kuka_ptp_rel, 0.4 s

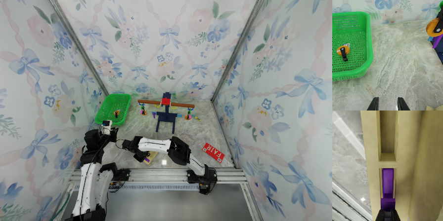R joints 75 127 106 -70 1 19, 112 107 64, 0 -1 -100, 83 -56 0, 7. L joints 14 30 33 -29 21 10, 250 300 225, 89 -16 -42, -18 -98 0, 23. Camera -121 -56 898, 63 0 -78, 0 -100 0

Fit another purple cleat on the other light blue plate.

R: PTP_REL {A1 -1.28, A2 -6.66, A3 -0.42, A4 0.18, A5 -3.62, A6 -0.12}
R: GRIP(0.0)
L: GRIP(23.3)
